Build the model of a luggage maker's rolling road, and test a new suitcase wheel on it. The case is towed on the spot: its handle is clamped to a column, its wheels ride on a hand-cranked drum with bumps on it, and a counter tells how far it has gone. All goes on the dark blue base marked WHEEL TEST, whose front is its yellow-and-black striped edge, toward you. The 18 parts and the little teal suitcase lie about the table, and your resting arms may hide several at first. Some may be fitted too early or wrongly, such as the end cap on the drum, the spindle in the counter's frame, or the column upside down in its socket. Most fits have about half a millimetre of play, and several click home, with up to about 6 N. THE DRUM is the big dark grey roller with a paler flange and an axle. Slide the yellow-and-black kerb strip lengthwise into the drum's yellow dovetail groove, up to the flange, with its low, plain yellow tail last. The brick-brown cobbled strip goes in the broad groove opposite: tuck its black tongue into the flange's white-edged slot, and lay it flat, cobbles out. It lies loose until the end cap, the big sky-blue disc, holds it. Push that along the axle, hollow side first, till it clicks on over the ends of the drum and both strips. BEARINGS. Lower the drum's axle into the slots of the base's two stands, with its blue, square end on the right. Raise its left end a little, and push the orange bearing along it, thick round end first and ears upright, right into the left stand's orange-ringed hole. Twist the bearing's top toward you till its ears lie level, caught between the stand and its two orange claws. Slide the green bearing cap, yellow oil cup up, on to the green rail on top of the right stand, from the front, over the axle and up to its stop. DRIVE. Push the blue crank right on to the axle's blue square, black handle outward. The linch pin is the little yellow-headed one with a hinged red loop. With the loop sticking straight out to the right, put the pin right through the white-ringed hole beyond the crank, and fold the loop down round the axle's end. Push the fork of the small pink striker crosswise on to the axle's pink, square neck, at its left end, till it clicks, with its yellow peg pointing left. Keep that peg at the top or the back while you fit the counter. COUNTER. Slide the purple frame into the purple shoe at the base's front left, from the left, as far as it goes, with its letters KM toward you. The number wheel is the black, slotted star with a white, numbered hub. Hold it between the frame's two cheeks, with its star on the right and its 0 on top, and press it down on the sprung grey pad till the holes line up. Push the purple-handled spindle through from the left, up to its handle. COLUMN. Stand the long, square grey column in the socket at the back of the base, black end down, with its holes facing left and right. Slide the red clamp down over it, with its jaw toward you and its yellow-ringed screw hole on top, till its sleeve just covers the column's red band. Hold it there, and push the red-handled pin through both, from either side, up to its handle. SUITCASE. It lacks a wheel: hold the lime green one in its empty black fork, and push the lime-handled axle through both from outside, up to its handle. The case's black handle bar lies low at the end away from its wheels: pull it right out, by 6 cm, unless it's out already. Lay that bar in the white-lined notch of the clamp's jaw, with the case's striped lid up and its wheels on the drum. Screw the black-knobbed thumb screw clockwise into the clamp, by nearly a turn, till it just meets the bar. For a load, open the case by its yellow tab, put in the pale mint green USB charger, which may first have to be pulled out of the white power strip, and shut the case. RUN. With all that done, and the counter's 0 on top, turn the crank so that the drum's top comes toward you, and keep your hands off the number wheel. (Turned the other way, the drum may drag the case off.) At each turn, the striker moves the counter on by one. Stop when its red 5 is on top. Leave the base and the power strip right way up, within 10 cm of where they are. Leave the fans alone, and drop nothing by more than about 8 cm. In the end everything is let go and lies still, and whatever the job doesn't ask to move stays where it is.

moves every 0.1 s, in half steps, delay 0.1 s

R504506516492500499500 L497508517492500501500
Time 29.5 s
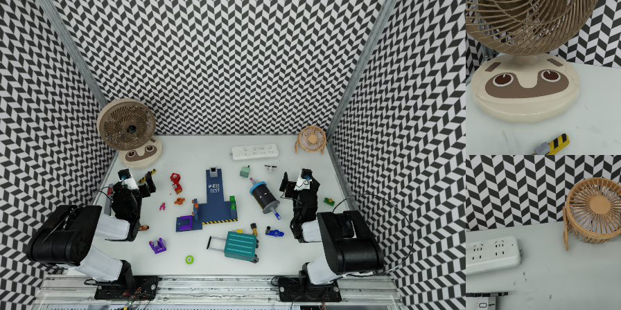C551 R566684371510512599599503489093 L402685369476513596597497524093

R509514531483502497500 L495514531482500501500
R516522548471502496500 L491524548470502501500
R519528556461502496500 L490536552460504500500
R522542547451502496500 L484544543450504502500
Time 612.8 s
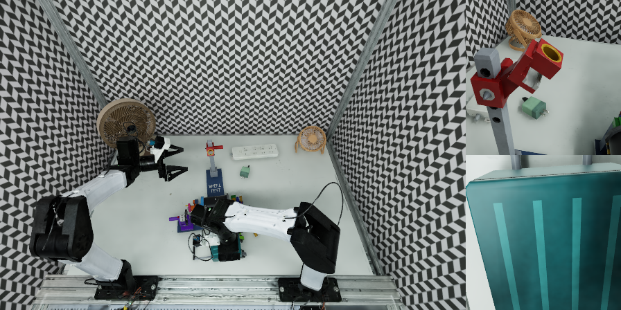C551 R499703306509600501491500600092 L455660371593518531531499405092

R500486514504496497500
R499486516
R499488518
R500496516
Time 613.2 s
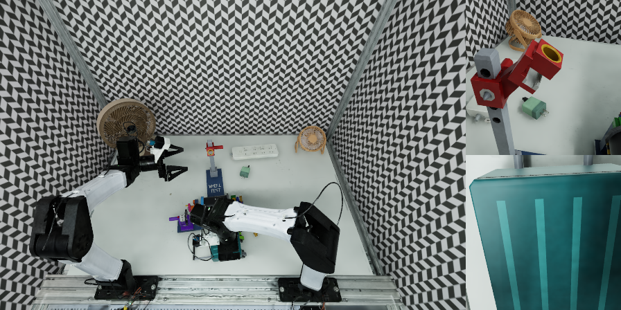C551 R499702307509600500489501599092 L455660371593518531531499405092

R502500514
R502504512
R502506512
R502506512
R502506512
R502506512
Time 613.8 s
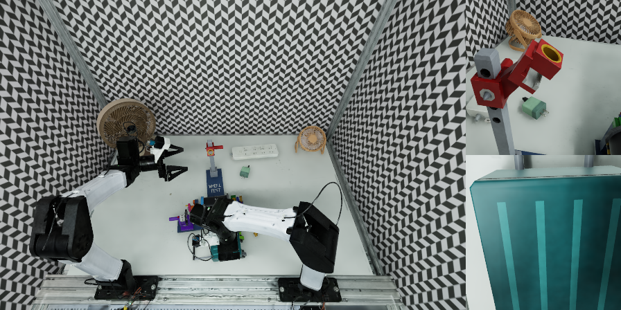C551 R498702307509600500488501599092 L455660371593518531531499405092

R502504512
R504504512
R504502510
R503502506
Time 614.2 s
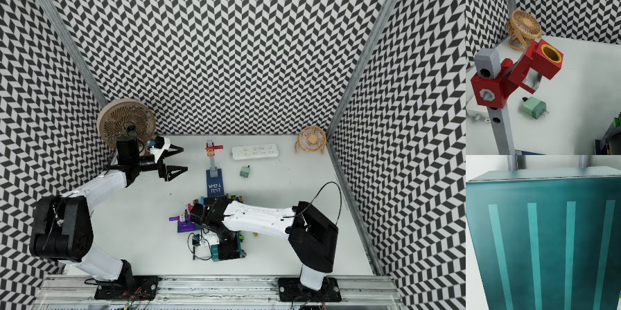C551 R498703308510600501488500599092 L455660371593518531531499405092

hold
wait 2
R500504500
R500508500
R502512498
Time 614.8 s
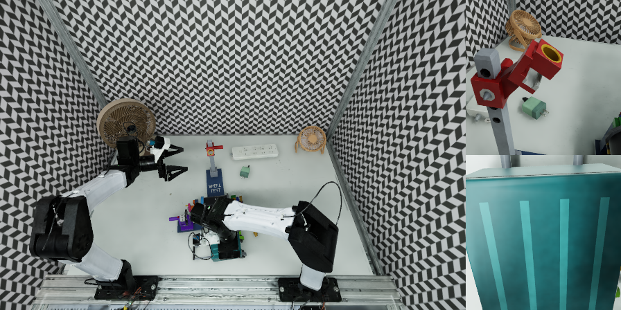C551 R499703308510600502488499599092 L455660371593518531531499405092

R502512500
R500512500
R498512502
R498514502
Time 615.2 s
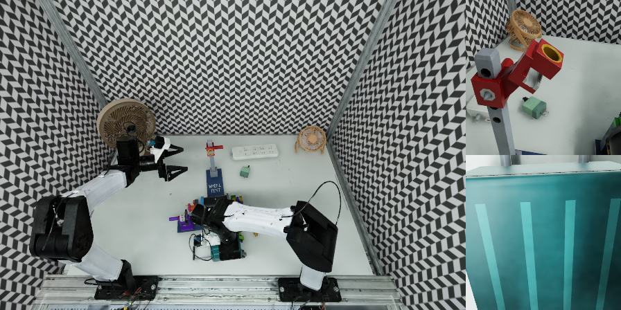C551 R499705308510599502488499599092 L455660371593518531532499405092

R498516502
R498512500
R498512500
R498514500
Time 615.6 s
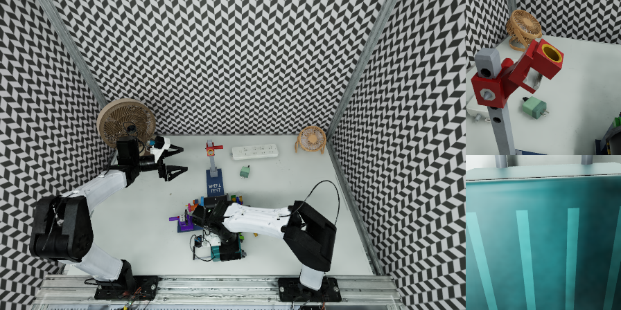C551 R499708308510599502488500599092 L455660371593518531532499405092

R498512500
R498514502
R498514502
R498512502
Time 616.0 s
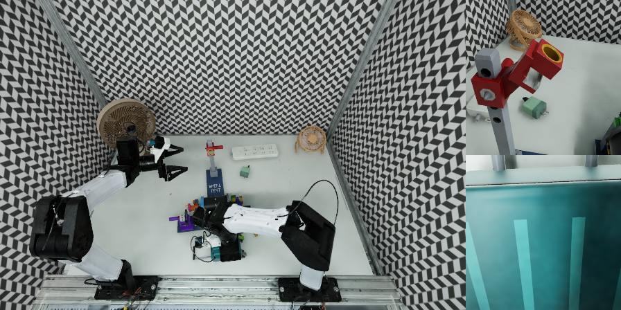C551 R500710308510599502488500599092 L455660371593518531532499405092

R498514500
R498514500
R498514502
R498508502
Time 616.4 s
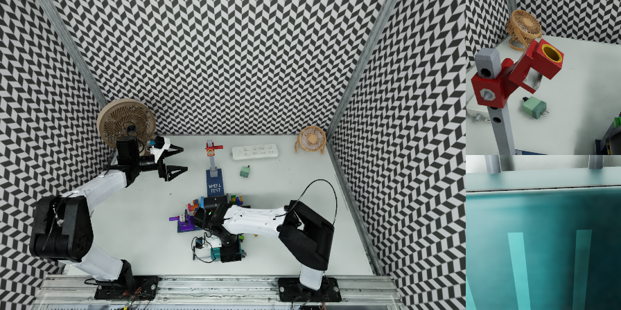C551 R500712308510599502488500599092 L455660371593518531532499405092

R496502503
R498500500
hold
hold
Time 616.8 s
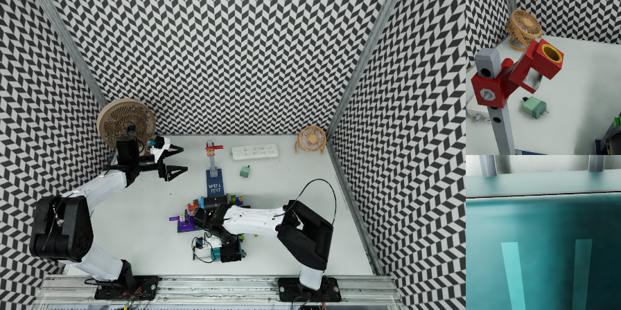C551 R500713308510599502488499599092 L455660371593518531532500405092

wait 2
R500498500500500500476
R500498500500500500476
R500498500500500500487
R500498500500500500487
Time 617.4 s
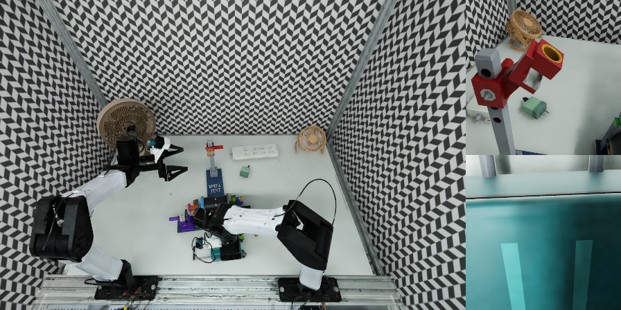C551 R500713308510599502488499599082 L455660371593518531532500405092

R500498500500500500487
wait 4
R500476500
R502452498500502500490
R508432501505516503490
R510416502512530510490
R513414506517542516490
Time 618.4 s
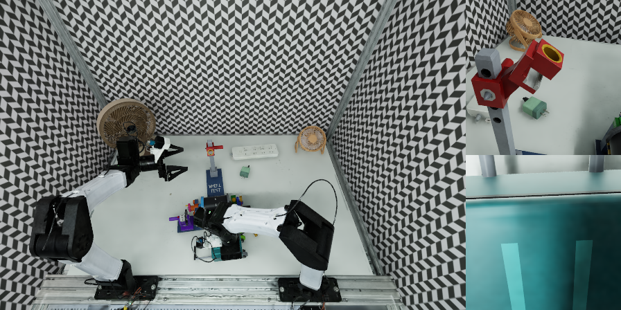C551 R501710308511599501491500600082 L455660371593518531532500405092

R515420508519550517490
R517432507521554515490
R521438507520556513490
R520442509520556513490
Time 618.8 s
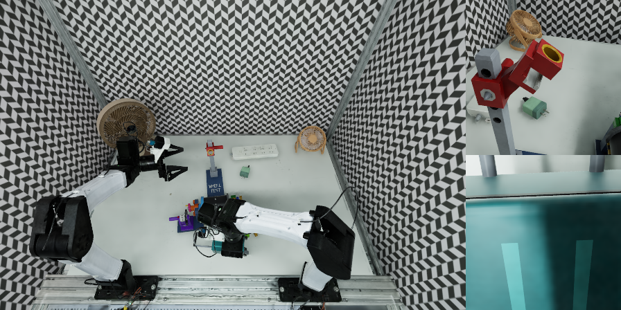C551 R503699309505600508512491599082 L455660371593518531532500405092

R520444511520556513490
R512448514521556515490
R505450517521556517490
R494450523521556519490
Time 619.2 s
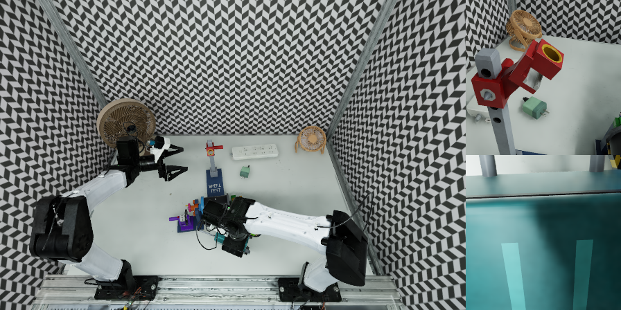C551 R507693310504599515537485592082 L455660371593518531532500405092

R484448529524556523490
R471448537524556527490
R464450544527556528490
R457452549525556529490
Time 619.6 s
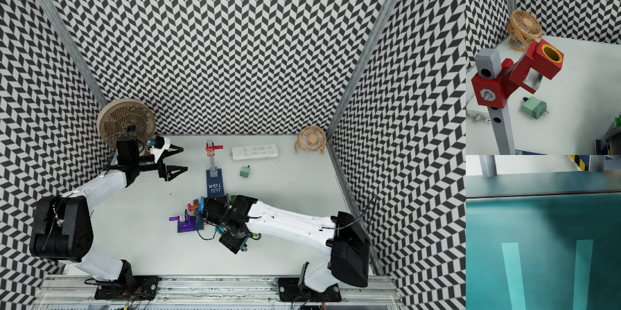C551 R506690313504598521560481578082 L455660371593518531532500405092

R452458556525558529490
R443468564525558529490
R437476566525556529490
R434480571525556531490
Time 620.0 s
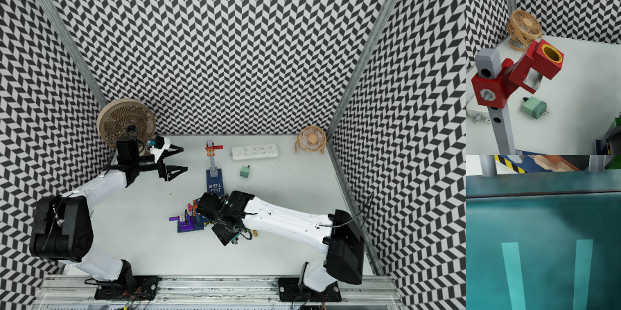C551 R501686318502596528578481559082 L455660371593518531532500405092

R431478576526556534490
R433476575526554534490
R435476575526552534490
R440474570525548532490
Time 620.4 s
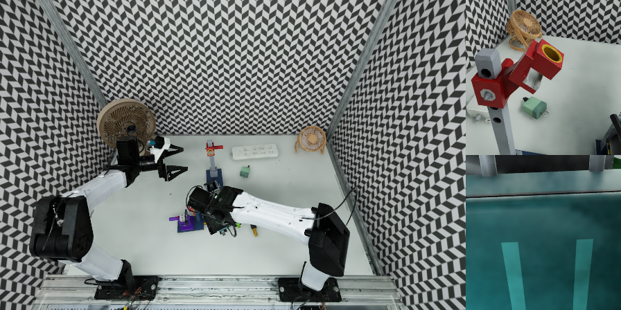C551 R494687326500594534592486538082 L455660371593518531532500405092

R445474565523544533490
R458474553520532525490
R465468550518524522490
R469464549517518518490
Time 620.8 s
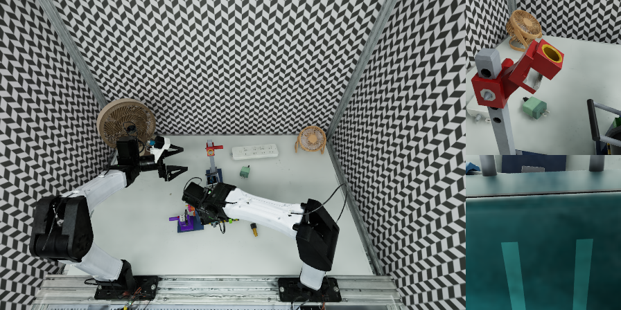C551 R489687332499592539597492521082 L455660371593518531532500405092

R469462549517516518490
R473466547517514516490
R476470538514512512490
R478468542514510510490
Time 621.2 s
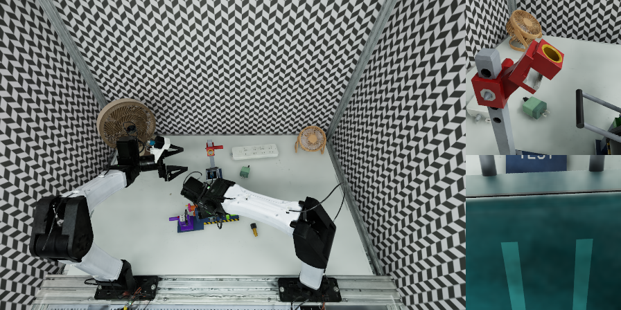C551 R487686335498591540599496516082 L455660371593518531532500405092

R479462548514508510490
R484464541513506508490
R489470530511504506490
R489476520511502504490
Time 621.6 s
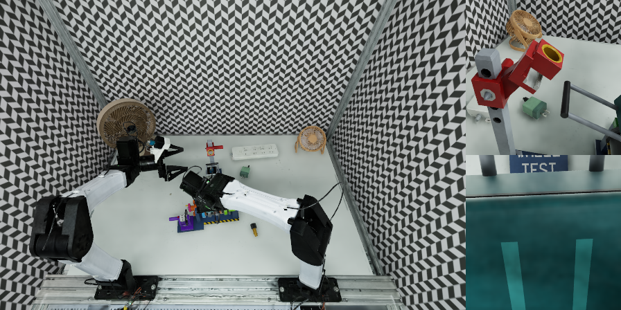C551 R486684339496591542599498513082 L455660371593518531532500405092

R489478518511502504490
R487478518511502506490
R487478520511502506490
R487480518511502506490
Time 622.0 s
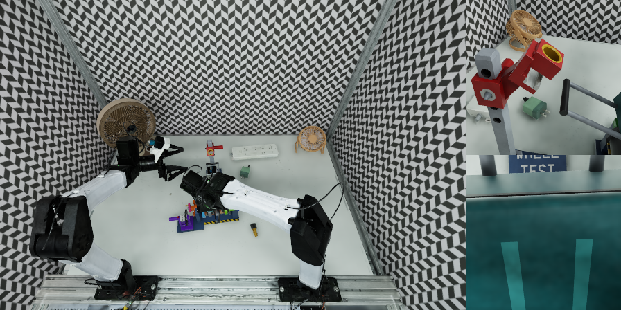C551 R486683340497591542599498513082 L455660371593518531532500405092

R488484516509502505490
R492490511507502503490
R495496505
hold
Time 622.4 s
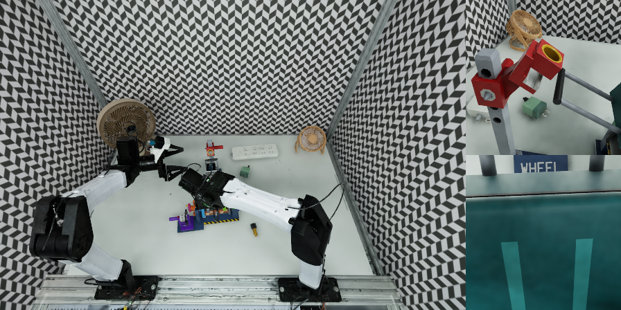C551 R484681342495589546599499512082 L455660371593518531532500405092

hold
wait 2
R500500502
R501498504
R499498506
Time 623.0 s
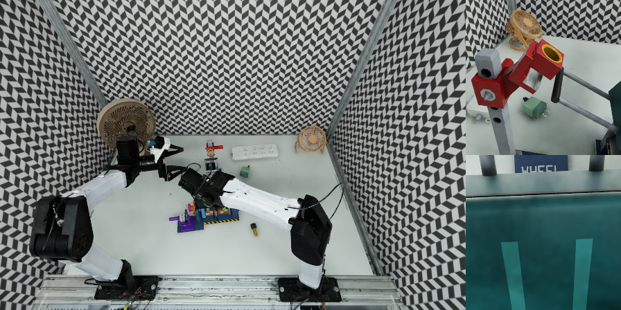C551 R484681342495588546599499512082 L455660371593518531532500405092

R497494509502500502490
R500492510
R502492510
R502490512
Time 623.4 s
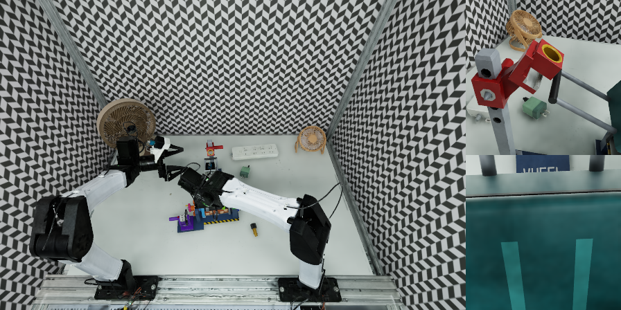C551 R484681343495588547599499512082 L455660371593518531532500405092

R500490512
R500490512
R500492510
R502494510
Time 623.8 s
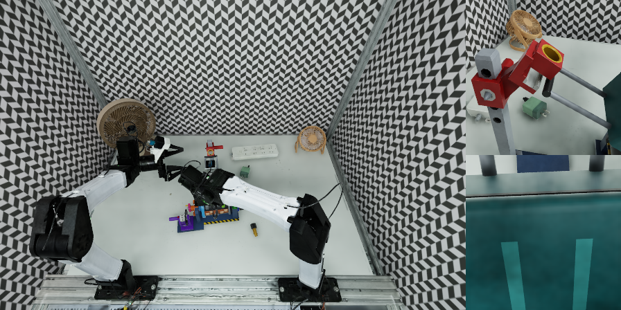C551 R483680344495588548599500511082 L455660371593518531532500405092

R502494510
R504496512
R504496512
R504500510502498498490
